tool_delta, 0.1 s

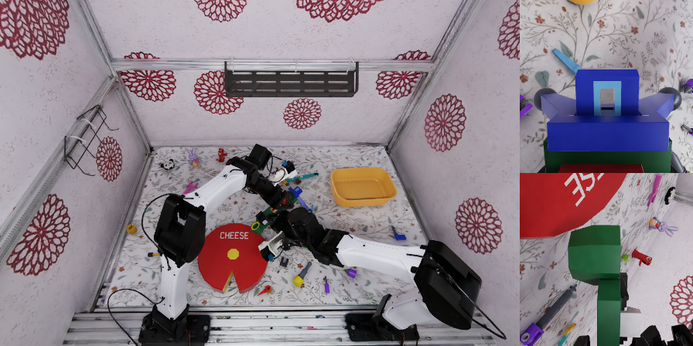R 44 747 417, -56 53 64, -54 -82 20, 26. L 90 733 482, 71 70 -5, 37 -43 -82, 60. Camera 885, 0 77 64, 100 0 0

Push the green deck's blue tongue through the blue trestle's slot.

R497501504499499500499 L500500500500500500488
